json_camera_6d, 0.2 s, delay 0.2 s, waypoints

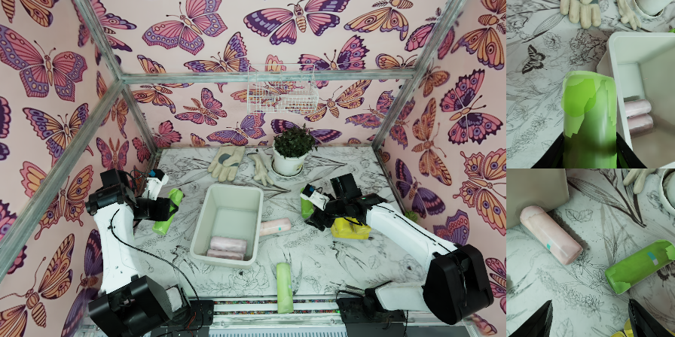R 215 164 847, -47 27 84, 55 -65 52, 70. L -270 129 753, 36 16 92, 93 5 -37, 42. Camera 883, -1 -63 -77
{"right": {"position": [0.215, 0.164, 0.847], "rotation": [-0.688, -0.708, -0.157, 0.550, -0.650, 0.524], "gripper": 0.070}, "left": {"position": [-0.270, 0.129, 0.753], "rotation": [0.102, -0.986, 0.134, 0.926, 0.045, -0.375], "gripper": 0.042}}

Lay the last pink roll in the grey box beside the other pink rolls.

{"right": {"position": [0.130, 0.166, 0.850], "rotation": [-0.784, -0.384, -0.487, -0.022, -0.767, 0.641], "gripper": 0.077}, "left": {"position": [-0.270, 0.129, 0.753], "rotation": [0.101, -0.986, 0.130, 0.926, 0.046, -0.374], "gripper": 0.020}}
